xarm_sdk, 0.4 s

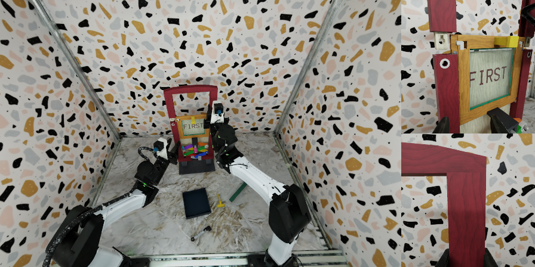R 508 -84 444, 95 8 32, 9 -100 -1, 30. L 426 96 312, 88 -42 21, -43 -90 2, 40. Camera -43 -27 865, 68 0 -73, -2 -100 -2
right.set_servo_cartesian([507.9, -84.2, 443.9, -1.3, -71.6, -173.8])
right.set_gripper_position(273)
left.set_servo_cartesian([425.6, 96.2, 311.7, 4.7, -78.0, 149.9])
left.set_gripper_position(361)

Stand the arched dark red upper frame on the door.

right.set_servo_cartesian([508.9, -84.6, 435.9, 0.4, -72.2, -175.9])
right.set_gripper_position(160)
left.set_servo_cartesian([425.7, 96.1, 311.8, 4.6, -78.0, 150.0])
left.set_gripper_position(362)
